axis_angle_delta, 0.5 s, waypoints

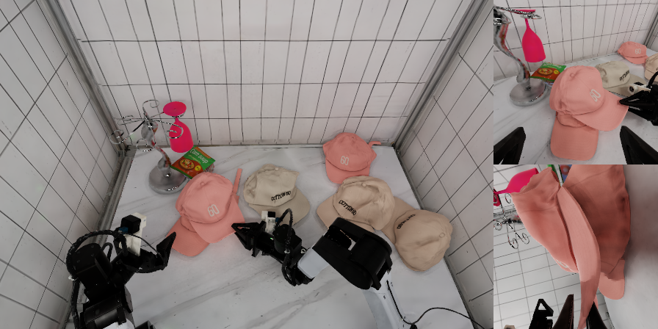R 329 94 79, 51 85 -12, -25 1 -97, 10. L 249 292 225, 88 -39 -25, -40 -91 1, 91. Camera -96 61 903, 64 0 -77, -1 -100 0

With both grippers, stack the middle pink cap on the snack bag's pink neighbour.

right position: 0.0 0.0 -0.3; rotation: -0.40 0.37 -0.84 0.6; gripper: 4.1
left position: 0.0 0.0 0.0; gripper: 9.1
